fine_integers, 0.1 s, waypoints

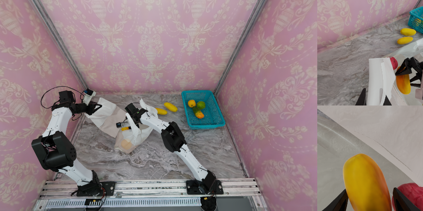R 388 166 36, 16 50 -85, 88 31 35, 67. L 435 335 220, 62 -56 -55, -61 -78 12, 17. Camera -110 -45 880, 63 -1 -77, -1 -100 0
38821,16645,3606,-15737,-24254,-7873,6747,43471,33473,21953,23501,-7252,11969,1720

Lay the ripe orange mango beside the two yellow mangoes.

38800,16823,2900,-15948,-24302,-7724,5223,43516,33479,22034,23530,-7212,11848,1238
